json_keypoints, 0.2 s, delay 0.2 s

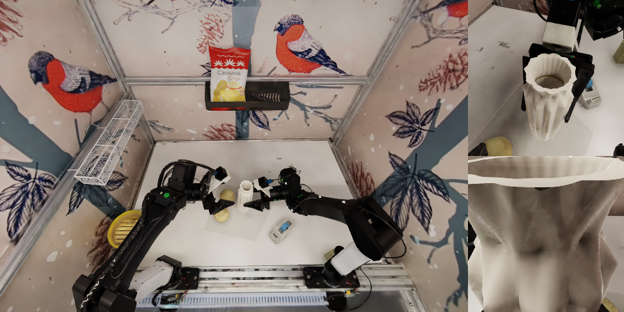R 256 19 185, -5 99 -16, 100 5 0, 58. L 232 93 273, 26 -83 -49, -95 -31 2, 90. Camera -111 71 887, 64 -1 -77, -1 -100 0
{"right": {"points": [261.5, -99.5, 204.1, 216.8, 17.0, 185.4, 294.5, 20.8, 185.4]}, "left": {"points": [200.4, 193.1, 331.8, 179.4, 76.3, 274.2, 283.9, 109.9, 272.4]}}

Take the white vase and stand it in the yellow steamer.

{"right": {"points": [261.9, -99.8, 203.5, 224.8, 16.7, 184.6, 284.8, 20.1, 183.4]}, "left": {"points": [200.4, 193.1, 331.8, 179.3, 76.2, 274.2, 283.9, 109.9, 272.4]}}
